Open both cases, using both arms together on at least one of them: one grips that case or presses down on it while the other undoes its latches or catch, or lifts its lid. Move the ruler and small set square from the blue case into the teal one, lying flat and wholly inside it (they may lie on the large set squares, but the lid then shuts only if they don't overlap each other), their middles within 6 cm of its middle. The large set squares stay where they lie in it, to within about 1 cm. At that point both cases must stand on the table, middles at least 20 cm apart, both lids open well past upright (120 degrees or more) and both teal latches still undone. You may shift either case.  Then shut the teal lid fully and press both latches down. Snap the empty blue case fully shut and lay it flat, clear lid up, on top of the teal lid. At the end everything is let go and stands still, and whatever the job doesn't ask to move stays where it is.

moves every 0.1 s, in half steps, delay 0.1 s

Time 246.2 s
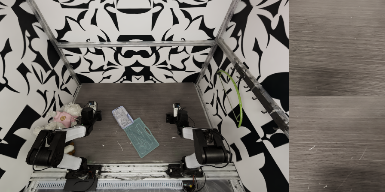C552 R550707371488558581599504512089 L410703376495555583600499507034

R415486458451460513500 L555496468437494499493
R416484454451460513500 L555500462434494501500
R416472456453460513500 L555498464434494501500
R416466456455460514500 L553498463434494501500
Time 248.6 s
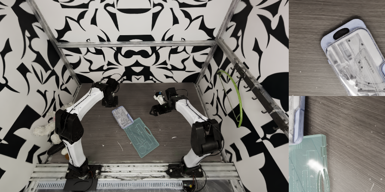C552 R516690363446582520578541547089 L442687374499598520600500506021

R487490494499494504500 L503502492
R487490494499494504500 L503502492
R487490494499494504500 L503500492
R487490494499494504500 L503500492
R487490494499494504500 L503500492
R489492496499494504500 L503502492
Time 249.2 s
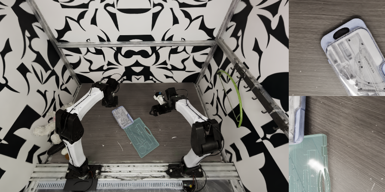C552 R516690362445581519578541548089 L442688374499598520600500506021

R492494497 L503500492
R497500497 L503500492
R499502497 L503500492
L502500494
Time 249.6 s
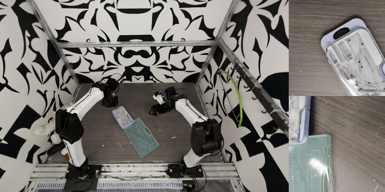C552 R515688362444581519576542549089 L442688374498598520600500506021

L503500492
L502502494
L503502492
L502502494
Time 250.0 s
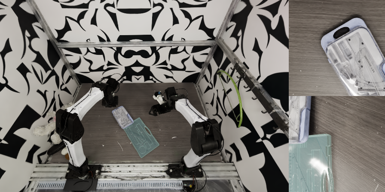C552 R515689362444581518576542549089 L442687374498598519600501506021

L502502494
L502502494
L502502494
L502502494
L502500494
hold
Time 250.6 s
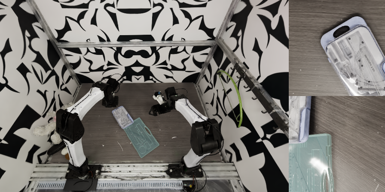C552 R515689362444581518576542549089 L442688373498598518600501506021

hold
hold
hold
hold
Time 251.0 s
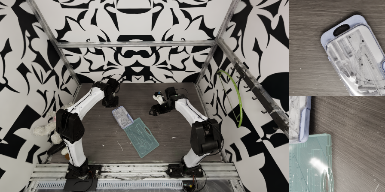C552 R515689362444581518576542549089 L442688373498598518600501506021

R493506483496498486460 L499506510504514495500
R486512466493496470460 L498514518507528492500
R482520454490494456460 L497520527510542489500
R490526450488498449468 L494522530512550489500
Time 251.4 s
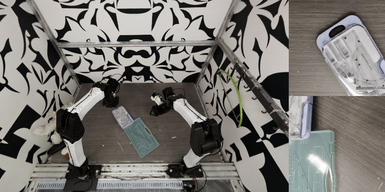C552 R511689359448584514576538553046 L443689374501598518600499500021

R502530450485502444478 L491514537517554487500
R511534449486504442493 L495508539520556486500
R511534449487504440500 L498508537520558486500
R513534450487506440500 L500506538520558486500
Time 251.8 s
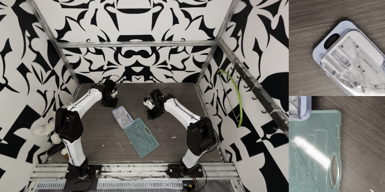C552 R506692351467594507579523557019 L442694378511597520597494477021

R514546452489506441500 L500510538520558486500
R518560455490506444500 L500516536518558485500
R525576471493508458500 L501528534515560486500
R530584487497510472500 L500532532513560486500
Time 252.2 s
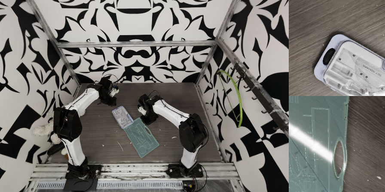C552 R502699343490599499580509559019 L441694383523595523588490454021

R530562498502510482500 L502532532515560486500
R525538502505508487500 L503526535518560485500
R518516508505508491500 L504530537520556484500
R519510507504508493500 L505532534520548484500
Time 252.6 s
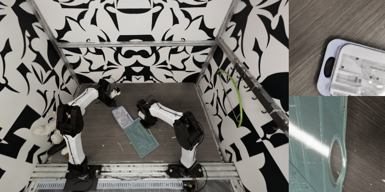C552 R503706341497600498581504558019 L441701386533593517573486433021

R520510503503508492500 L504532527517540487500
R521510501503508491500 L504530520514528490500
R522512499501506490500 L502526513511520491500
R523512500501506490500 L501522511509512492500
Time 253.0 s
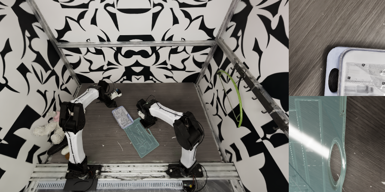C552 R503706342496600499582504558019 L441707389540591515560486421021

R522512499501506492500 L497524508506508494500
R522512499501506492500 L494528504504506495500
R522510499501506492500 L495532502502504494500
R522512497501506492500 L494532500502504494500
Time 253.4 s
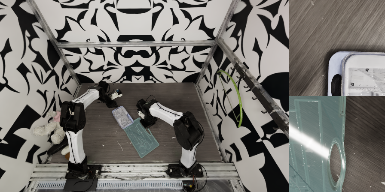C552 R503706342496600499582504558019 L442709390541590516557488419021

R522510497501506492500 L494528500502504494500
R524512498501506492500 L494520500502504494500
R524512498501506490500 L495514502502502494500
R522512497501506490500 L496512501
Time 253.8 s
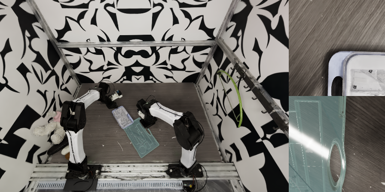C552 R503706342496600499582504558019 L442711390542590516557488419021

R522510497501506490500 L494512498
R524510498501506492500 L494512498
R522510497501506492500 L494512498
R522510497501506492500 L494510498
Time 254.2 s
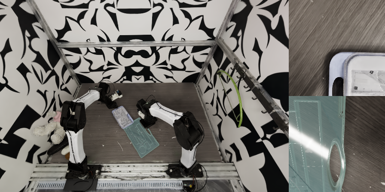C552 R503706342496600499582503558019 L442711390542589516557488419021

R522510497501506492500 L494510498
R522510497501506492500 L494510498
R522510497501506492500 L494510498
R520508498501506492500 L494510498
R513504500502504494500 L494510498
R508500501 L498506499
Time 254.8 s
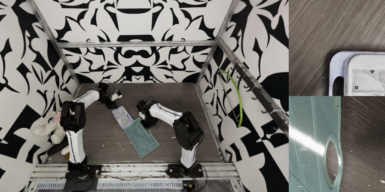C552 R505708342499600499582501557019 L441712390543589516557487419021

R506500500
R504498499
R504498501
R504498501
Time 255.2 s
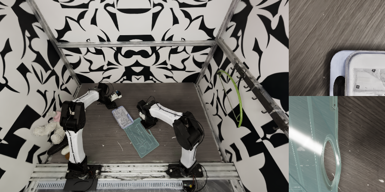C552 R505708342500600499583500556019 L441712390544588516556487418021

R504498501
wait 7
R500502500
R499508502
R499514502
R499516504
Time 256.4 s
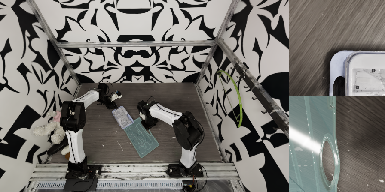C552 R506709341501600499583500556019 L441713390544588516556487418021

R499514504
R498514506
R498518506500502500500
R501522504
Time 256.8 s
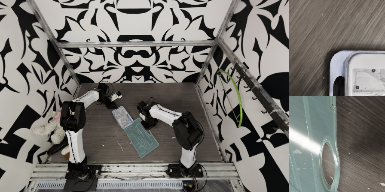C552 R505710342500600500583500556019 L441713390544588516556487418021

R501526503
R501528503
R501530504
R501530503
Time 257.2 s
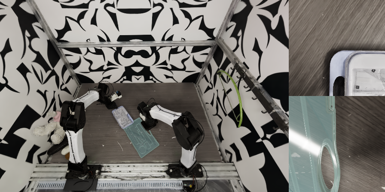C552 R505712342499600501583500556019 L441713390544588516556487418021

R501532503
R501532503
R501530503
R502532501
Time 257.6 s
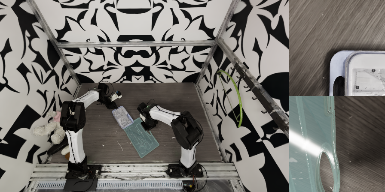C552 R505714342499600501583500556019 L441713390544588516556487418021

R502532501
R502530501
R501530503
R501530503
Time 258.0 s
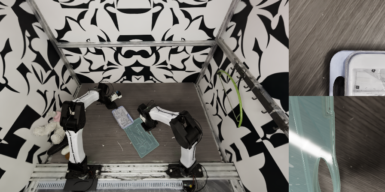C552 R505717342499600501583500556019 L441713390544588516556487418021

R502530501
R502532501
R502532501
R502530501
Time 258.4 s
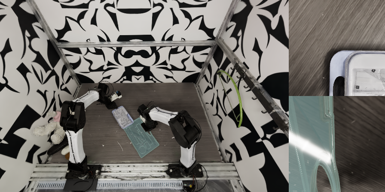C552 R505720342499600501583500556019 L441713390544588516556487418021

R503532499
R503532499
R502530501
R502526501
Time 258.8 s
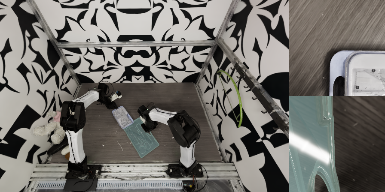C552 R505722342499600501583500556019 L441713390544588516556487418021

R502520501
R503516499
R503516499
R503516497
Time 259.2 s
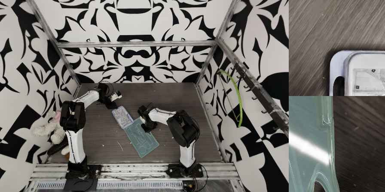C552 R505723342499600501583500556019 L441713390544588516556487418021

R503516497
R503516497
R503516497
R503516497
R503516497
R500500500500500500500
hold
R500498500
hold
R500496500
R500494500
R500492500
R500492500
R494470506503500503500 L495514502502502501500
R489452513508500507500 L492524506
R487446514508500507500 L492524506
R490462511507500504500 L492524506
R494478506503500503500 L491518508
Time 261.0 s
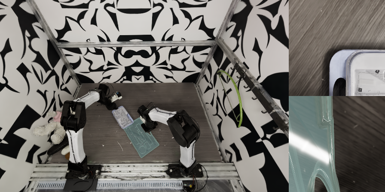C552 R505721342499600501583500555019 L441716390544589515556487418021

R501492498500500500500 L494516506
R501498496 L492518504
R501498496 L492518504
R501498496 L491524501
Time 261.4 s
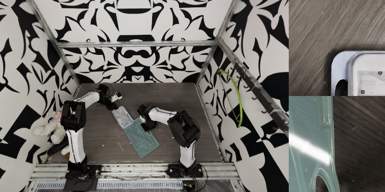C552 R505721342499600501583500555019 L442716390546587517555487418021

R500496500 L489530501
R498494499 L490534499
R498494499 L489540496497500508500
R498494499 L489546496496500507500
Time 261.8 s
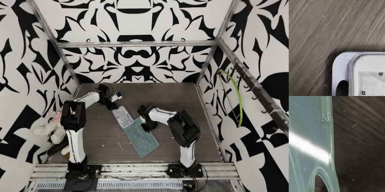C552 R505721342499600501583500555019 L442716391547587518555487417021

R497494501 L487546494495500509500
R497494501 L489530494496500507500
R499494502 L492508499500498506500
R499494502 L491504501502498507500
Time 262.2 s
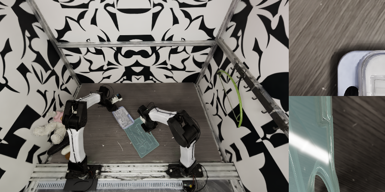C552 R505721342499600501583500555019 L441721390546587515555485418021

R497494501 L491504501502498507500
R497494501 L489504501500498506500
R497494501 L489504501502498507500
R497494501 L489504501502498507500
R497494501 L491504501502498507500
R497494501 L489504501502498507500
R499494502 L489504502502498507500
R499494502 L489504502500498506500
R499494502 L489504501502498507500
R497494501 L491504501502498507500
R497494501 L491504501502498507500
R497494501 L489504502502498507500
R499494502 L489504502502498507500
R499494502 L489504501502498507500
R499494502 L491504501502498507500
R497494501 L489504501502498507500
R498494499 L489504502502498507500
R497494501 L489504502500498506500
R499494502 L489504501502498507500
R499494502 L491504501502498507500
R499496502 L491504501500498506500
R497494501 L489504501502498507500
R497494501 L489504502502498507500
R497494501 L491504501502498507500
R499494502500500500482 L491504501502498507479
R499494502500500500482 L489504501502498507479
R499494502500500500494 L487506502502498507492
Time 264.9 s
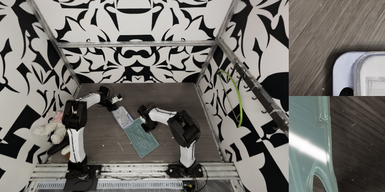C552 R506721342500600502583499555008 L442721390546587516555486418008

R498494499499500502493 L489506501500498506493
R496494499499500502493 L489506501500498506493
R496494499 L490504499500498506493
R496494499 L490506499500498506493
R496494501 L489504501500498506493
R496494501 L490506499500498506493
R497496501 L490506499500498506493
R497496501 L490504499500498506493
R497494501 L490504499500498506493
R497494501 L490506499500498506493
R497496501 L489504501500498506493
R497494501 L490506499500498506493
R496496499 L490504499500498506493
R496496499 L490504499500498506493
R498496499 L490504499500498506493
R497494501 L490506499500498506493
R497496501 L490504499500498506493
R497496501 L490506499500498506493
R497494501 L490504499500498506493
R496496499 L490504499500498506493
R496496499 L492504499500498506493
R496496501 L490506499500498506493
R497494501 L490504499500498506493
R497494501 L489504501500498506493
R497496501 L490506499500498506493
R496496501 L492504499500498506493
R496496499 L490504499500498506493
R496496499 L494476506504498506493
R494496500 L495446513509498503493
R494496500499500504494 L496434518511498504493
R496496501 L488424528511506506493
R496496501 L486416540511512506493
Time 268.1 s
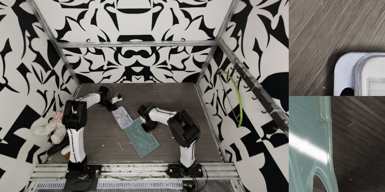C552 R506721342500600502583499555008 L441721390545588515555486418008

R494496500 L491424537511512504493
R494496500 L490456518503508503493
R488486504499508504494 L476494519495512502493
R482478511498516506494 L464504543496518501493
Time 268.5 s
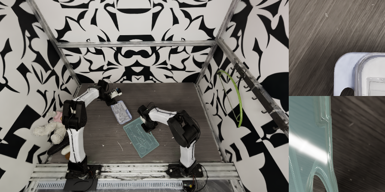C552 R506721342500600502584499555008 L441711397544588519551493414008

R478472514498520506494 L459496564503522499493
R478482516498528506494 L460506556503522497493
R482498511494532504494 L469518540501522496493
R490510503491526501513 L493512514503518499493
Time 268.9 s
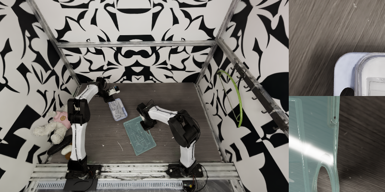C552 R503717345497600504589501545000 L432715409543589516543496410008

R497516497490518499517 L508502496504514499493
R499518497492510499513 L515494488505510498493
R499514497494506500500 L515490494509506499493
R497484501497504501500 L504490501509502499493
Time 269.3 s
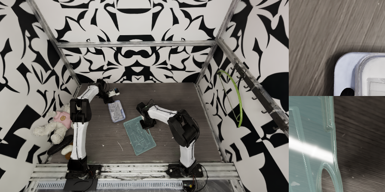C552 R503717345497600502592502539017 L432721408544589513539494408008

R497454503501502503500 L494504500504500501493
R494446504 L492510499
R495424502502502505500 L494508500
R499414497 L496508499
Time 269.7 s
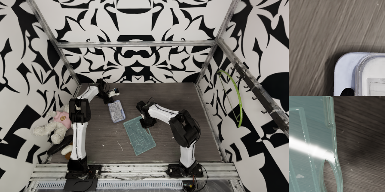C552 R502711346496600503592502538017 L432721408544589514539496408008

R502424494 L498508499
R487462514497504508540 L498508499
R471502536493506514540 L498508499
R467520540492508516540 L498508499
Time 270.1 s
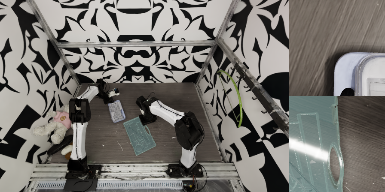C552 R501701347493600505593504538046 L432721408544589514539496408008

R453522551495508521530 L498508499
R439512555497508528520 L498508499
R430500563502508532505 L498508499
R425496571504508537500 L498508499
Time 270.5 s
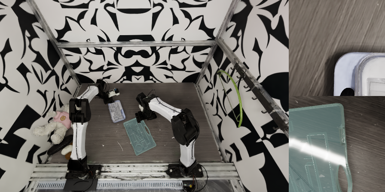C552 R496703354484599503593514533085 L432721408544589514539496408008

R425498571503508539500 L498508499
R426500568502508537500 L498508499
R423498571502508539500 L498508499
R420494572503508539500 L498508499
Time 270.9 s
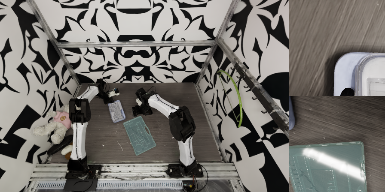C552 R487701363469595506591528529085 L432721408544589515539496408008

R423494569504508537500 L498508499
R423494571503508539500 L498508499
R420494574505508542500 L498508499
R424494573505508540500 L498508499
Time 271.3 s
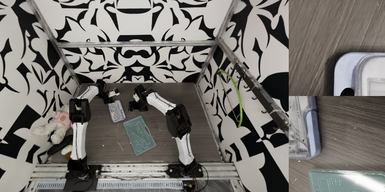C552 R477699372454588510587543525085 L432721408544589515539496408008

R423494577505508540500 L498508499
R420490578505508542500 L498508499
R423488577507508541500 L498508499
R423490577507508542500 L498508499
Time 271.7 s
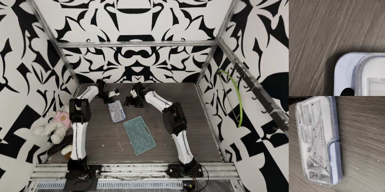C552 R467698384439578515579558521085 L432721408544589515539496408008

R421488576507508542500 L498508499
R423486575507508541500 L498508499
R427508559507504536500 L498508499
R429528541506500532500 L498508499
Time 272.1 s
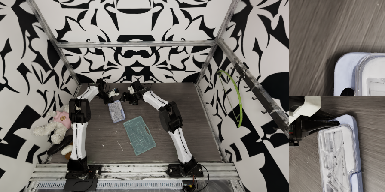C552 R458697392429568519570569518085 L432721408544589515539496408008

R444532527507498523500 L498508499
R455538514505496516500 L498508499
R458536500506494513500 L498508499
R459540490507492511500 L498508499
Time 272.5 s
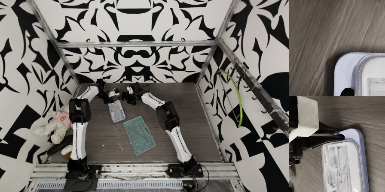C552 R454700396424562521565574517085 L432721408544589515539496408008

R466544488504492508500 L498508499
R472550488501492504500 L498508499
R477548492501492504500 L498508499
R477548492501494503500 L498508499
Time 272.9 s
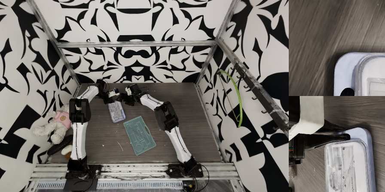C552 R451702395422560521563575519085 L432721408544589515539496408008

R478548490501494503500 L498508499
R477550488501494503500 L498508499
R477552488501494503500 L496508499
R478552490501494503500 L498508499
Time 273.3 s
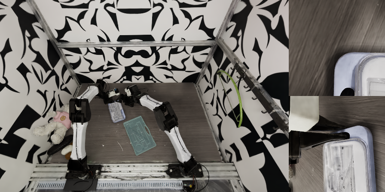C552 R450705394422559520562575520085 L432721408544589515539496408008

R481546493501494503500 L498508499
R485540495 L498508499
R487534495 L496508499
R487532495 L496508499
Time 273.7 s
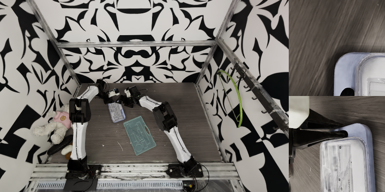C552 R449707394422559520562575521085 L432721408544589515539496408008

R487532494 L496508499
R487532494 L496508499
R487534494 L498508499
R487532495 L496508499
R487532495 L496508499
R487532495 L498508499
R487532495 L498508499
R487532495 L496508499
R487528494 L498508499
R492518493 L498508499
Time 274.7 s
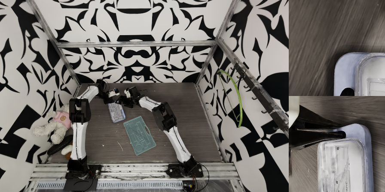C552 R448709394421559519562576521085 L432721408544589515539496408008

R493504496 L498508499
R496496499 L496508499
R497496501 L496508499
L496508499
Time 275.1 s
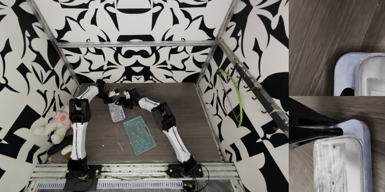C552 R447711393421559518561576521085 L432721408544589515539496408008

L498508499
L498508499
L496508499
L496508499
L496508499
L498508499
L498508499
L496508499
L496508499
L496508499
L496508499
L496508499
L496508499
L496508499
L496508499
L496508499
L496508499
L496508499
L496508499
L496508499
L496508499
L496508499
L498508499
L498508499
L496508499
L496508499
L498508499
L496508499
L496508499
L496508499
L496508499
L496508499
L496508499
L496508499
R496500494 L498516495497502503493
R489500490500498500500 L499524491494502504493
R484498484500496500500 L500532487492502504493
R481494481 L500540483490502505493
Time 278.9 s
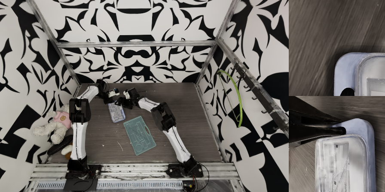C552 R446711392421558518561576523085 L432721408544588515539496408008

R482486483500496500500 L496550480487502506493
R486478485 L498558476485502507493
R486464487500496500490 L496558475485502507493
R487448487500496500490 L496558475485502507493
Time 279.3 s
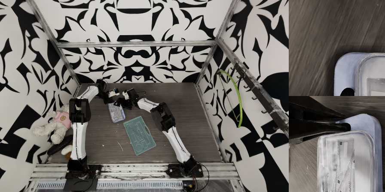C552 R445711391421559517561576523081 L432721408544588515539496408008

R486432487499496502483 L496558475485500507493
R481418487502496505488 L496558475483500507493
R481408487504494508482 L496558475483500507493
R479398488506494508488 L496558475483500507493
